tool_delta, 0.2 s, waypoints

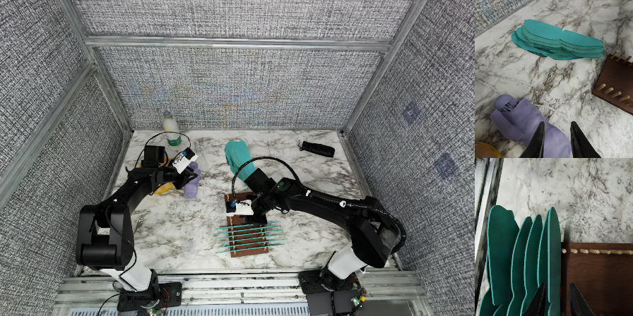R 42 797 334, -50 86 -8, -14 1 99, 24. L -158 760 507, 62 62 47, 62 -2 -79, 25. Camera 896, 2 79 61, 100 -3 0

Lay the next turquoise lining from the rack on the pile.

R496497496499499500501 L500500500500500500501
